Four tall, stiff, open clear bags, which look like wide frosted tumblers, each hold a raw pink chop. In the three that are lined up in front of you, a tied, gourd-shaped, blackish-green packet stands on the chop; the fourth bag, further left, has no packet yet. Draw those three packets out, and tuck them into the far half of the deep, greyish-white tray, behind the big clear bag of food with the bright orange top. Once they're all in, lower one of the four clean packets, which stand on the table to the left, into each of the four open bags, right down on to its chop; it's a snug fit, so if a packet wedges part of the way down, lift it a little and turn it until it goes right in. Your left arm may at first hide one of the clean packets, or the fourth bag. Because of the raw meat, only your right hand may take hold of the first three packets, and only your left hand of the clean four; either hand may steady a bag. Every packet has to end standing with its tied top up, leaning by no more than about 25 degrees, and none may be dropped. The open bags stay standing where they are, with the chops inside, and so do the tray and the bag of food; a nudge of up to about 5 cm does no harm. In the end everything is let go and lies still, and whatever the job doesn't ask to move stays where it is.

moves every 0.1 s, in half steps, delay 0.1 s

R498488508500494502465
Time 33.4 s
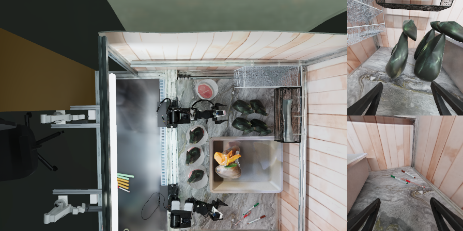C592 R581978068594512469469503405095 L585982237598520504505495400095

R496476518502488504465
R490452534502478506481
R487436546502470508500
R481438562502460516500
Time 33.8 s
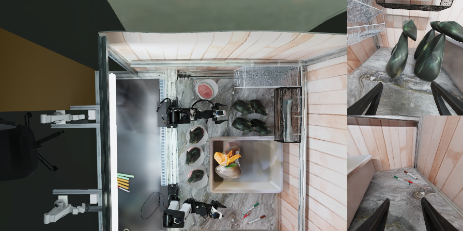C592 R579973071596512476475504403060 L585982237598520504505495400095

R479446576500454522500
R471460592500448528500
R463474605498446532500
R459486607496448532500
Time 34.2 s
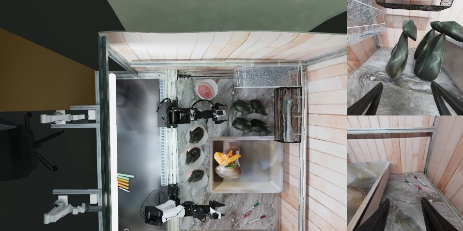C592 R576958081599513496495504400060 L585982237598520504505495400095

R459488603496452528500
R461490587496460522500
R461484583496464518500
R461474583496466512500
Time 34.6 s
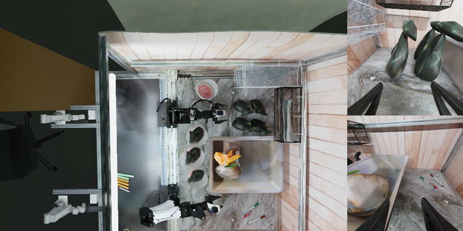C592 R570956096595524519519503402060 L585982237598520504505495400095

R461464585496466508500
R461460583498466504500
R461460581498468504500
R461458579498468502500
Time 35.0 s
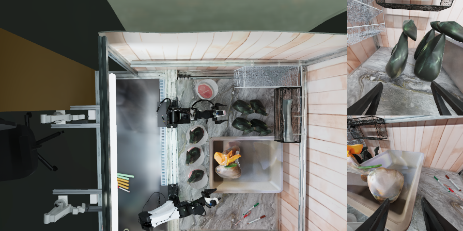C592 R564953110588531537537503407060 L585982237598520504505495400095

R473462552498478500500
R475464552498480500500
R473466560498478502500
R465460578498470500500
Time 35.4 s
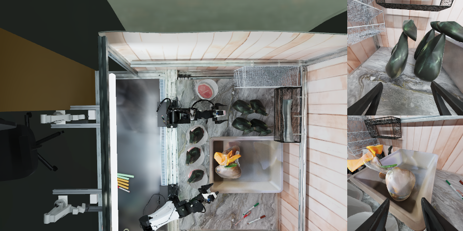C592 R559950121581533549551503414060 L585982237598520504505495400095

R477464552498480498500
R477466548498482498500
R473466556498480498500
R465458574498474498500
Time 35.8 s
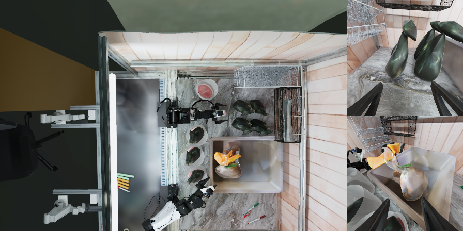C592 R554949131572537560563504422060 L585982237598520504505495400095

R477462552500482496500
R477466550500482496500
R473468554500480498500
R465464574500474498500
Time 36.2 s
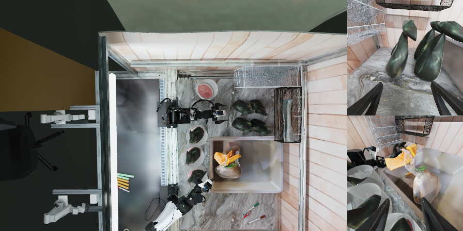C592 R549947142562539568573503431060 L585982237598520504505495400095

R473462556500480496500
R473464554502480496500
R469466560502478496500
R459466577500472496500
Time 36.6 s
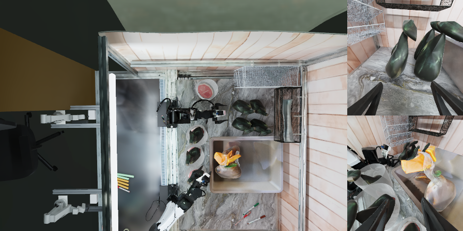C592 R544946152552541575581503441060 L585982237598520504505495400095

R469468558502478496500
R469466556504478494500
R465468562504476494500
R453466581504468496500
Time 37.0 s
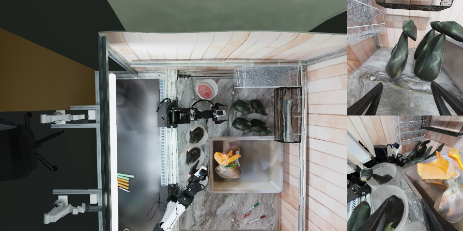C592 R539946161543544579587503451060 L585982237598520504505495400095

R465464564506476496500
R467464562508476494500
R463466567508474494500
R455466579508468494500
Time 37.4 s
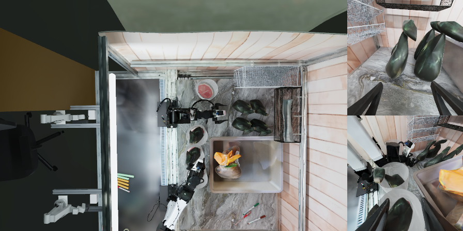C592 R533947171531547583593503463060 L585982237598520504505495400095

R465466566510474494500
R469464556512478492500
R473462550512480492500
R475462550512480492500
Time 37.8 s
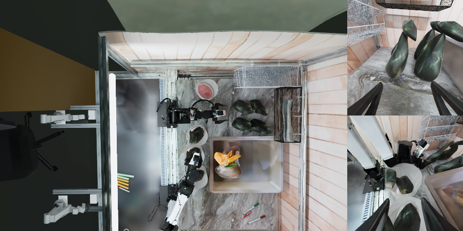C592 R527949180520549585597503475060 L585982237598520504505495400095

R479462546512482494500
R481464538512486494500
R482462534512488494500
R484462532514488494500
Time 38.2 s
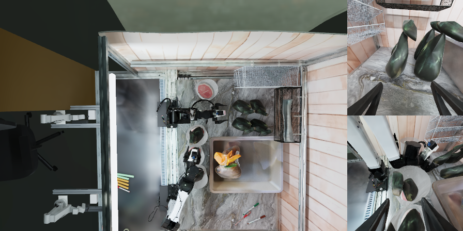C592 R524950185514549586598502483060 L585982237598520504505495400095

R486462530514490494500
R488462530512490496500
R486462530512490496500
R490462526512490496500
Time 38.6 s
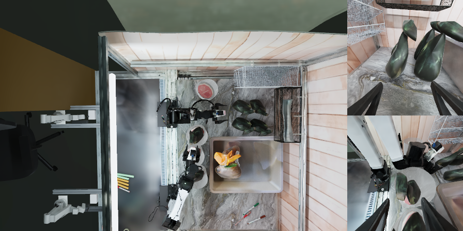C592 R523950187511549586599502486060 L585982237598520504505495400095

R492464520512492496500
R494464516512494496500
R496462514512496496500
R496462514512496494500
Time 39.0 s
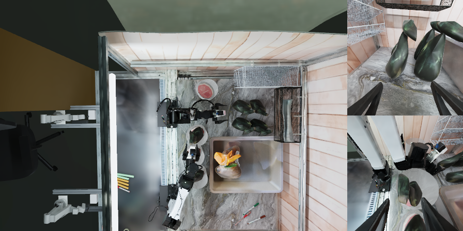C592 R522950188509549587599503488060 L585982237598520504505495400095

R496462514512498494500
R496466512510498496500
R498478508506498498500
R500490502
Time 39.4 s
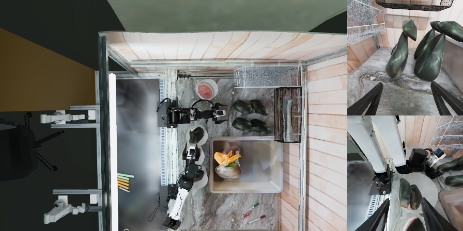C592 R521946190509545589599501490060 L585982237598520504505495400095

hold
hold
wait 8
R502518516
R502532530
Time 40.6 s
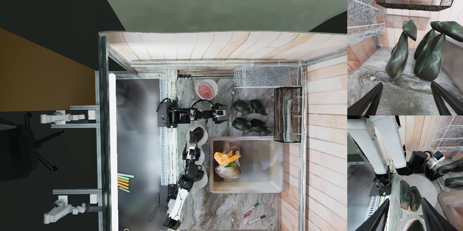C592 R521945190508544589600501490060 L585982237598520504505495400095

R502534534
R500528534
R502516530506500498500
R504512528506500498500
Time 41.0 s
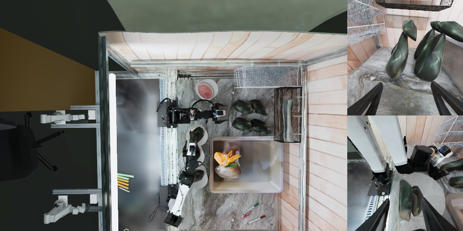C592 R521951195507547588600502491060 L585982237598520504505495400095

R504514526
R502512522
R500508520
R500506518
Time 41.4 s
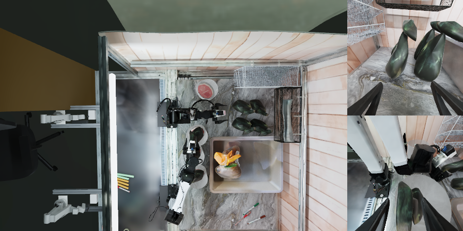C592 R522954198507547588600501492060 L585982237598520504505495400095

R502506518
R502508518
R502506514504502498482
R500502512504502498482
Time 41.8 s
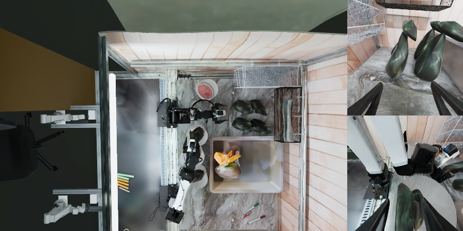C592 R522956200506546589600501492056 L585982237598520504505495400095

R500498508504504498490
R500498506
R502500504
R502502504
